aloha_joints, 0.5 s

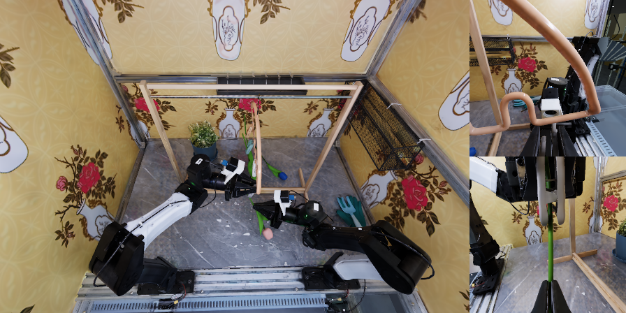R joints 36 76 13 71 -40 11, 200 -29 217, 25 96 9, 97 -24 -9, 4. L joints -32 79 52 29 69 -3, 212 -14 331, -20 -98 1, -98 20 2, 18. Camera -129 62 894, 64 -2 -77, -2 -100 1
[-0.564, 1.381, 0.899, 0.511, 1.204, -0.052, 0.20, 0.622, 1.334, 0.228, 1.239, -0.706, 0.191, 0.04]

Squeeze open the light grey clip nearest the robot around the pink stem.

[-0.564, 1.381, 0.899, 0.511, 1.203, -0.052, 0.18, 0.622, 1.334, 0.228, 1.239, -0.706, 0.191, 0.00]
